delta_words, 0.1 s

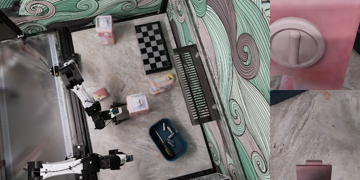R -55 1264 -76, 63 77 9, 13 0 -99, 24. L -57 1317 184, 96 21 21, 21 1 -98, 85. Camera 1417, 0 97 24, 100 0 0

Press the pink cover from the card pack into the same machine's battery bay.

R right 0 tipaway 0 close 24 L right 15 down 4 away 1 tipnear 1 cw 1 close 1
